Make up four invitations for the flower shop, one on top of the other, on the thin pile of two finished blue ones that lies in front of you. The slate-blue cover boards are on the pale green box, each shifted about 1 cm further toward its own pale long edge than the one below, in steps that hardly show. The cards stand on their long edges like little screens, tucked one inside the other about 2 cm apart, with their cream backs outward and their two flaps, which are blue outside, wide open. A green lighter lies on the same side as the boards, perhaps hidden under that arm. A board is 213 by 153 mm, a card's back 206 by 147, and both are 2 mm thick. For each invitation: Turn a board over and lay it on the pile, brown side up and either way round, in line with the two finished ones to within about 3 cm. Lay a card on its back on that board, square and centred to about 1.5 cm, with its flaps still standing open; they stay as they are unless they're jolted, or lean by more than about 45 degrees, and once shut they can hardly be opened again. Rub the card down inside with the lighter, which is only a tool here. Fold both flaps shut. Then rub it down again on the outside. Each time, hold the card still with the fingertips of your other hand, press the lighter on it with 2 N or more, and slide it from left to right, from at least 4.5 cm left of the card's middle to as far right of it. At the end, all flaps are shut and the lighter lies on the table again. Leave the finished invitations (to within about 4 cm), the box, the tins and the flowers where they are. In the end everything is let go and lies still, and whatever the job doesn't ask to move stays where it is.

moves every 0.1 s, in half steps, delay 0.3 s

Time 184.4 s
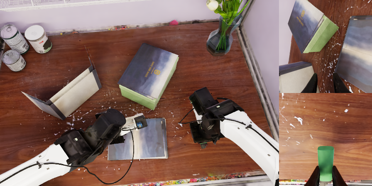C564 R550703302503600502598497518023 L477681316525571566528560425030

R496520496504492508490 L527424586507486456500
R492520498504494508490 L526426594509484454500
R490522497504496506490 L528426598509484452500
R490520493502496506490 L528426594511484455500
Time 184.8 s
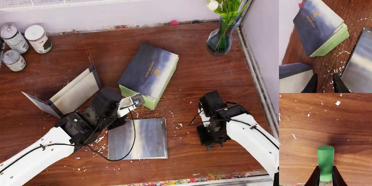C564 R555709302502600501598497521023 L478678327528572564544550425030

R490512491500496506490 L530426600513482453500
R492502492 L532426602513482451500
R493498488 L530426598515484455500
R493498486496498504490 L528426604513482455500
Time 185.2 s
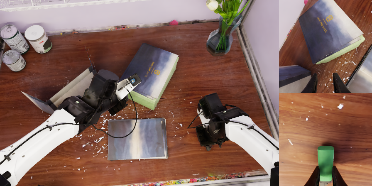C564 R555712303501600503598498522023 L478678338531572562558537427030

R493498484496498504490 L528424608513482453500
R493498484496498504490 L526422602515484457500
R495496484 L522426603515482457500
R497496486 L524428606513480455500
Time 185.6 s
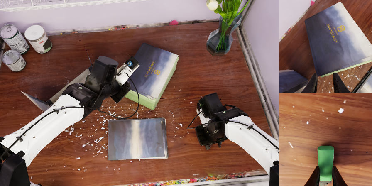C564 R555713304501600505598498522023 L480678349535571561570524433030

R499494490 L524426598514482459500
R498494494 L520434601513482457500
R500496496 L518440603513480457500
L517438591516484463500
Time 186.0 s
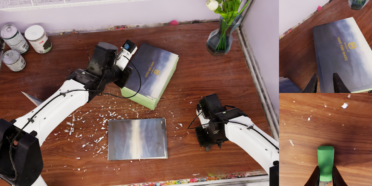C564 R555713302500600503598500522023 L482678362539569562580509440030

L512460569520490471500
L509476549521496479500
L510478541525498483500
L506486534525500487500
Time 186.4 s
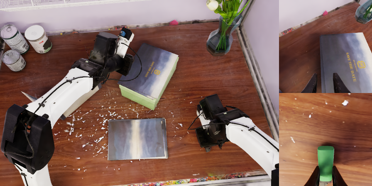C564 R555712301499600503598500522023 L484680372541567562586494449030

L506484532523500491500
L508474533525500491500
L508468535527500492500
L506470532527500492500
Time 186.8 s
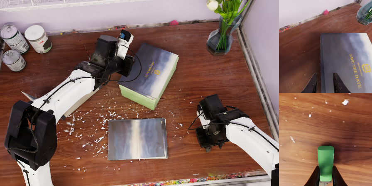C564 R555712301499600503598500522023 L484685374543566562586491450030

L504480526520500493500
L503484522516500493500
L501480520514500493500
L501478518514500493500
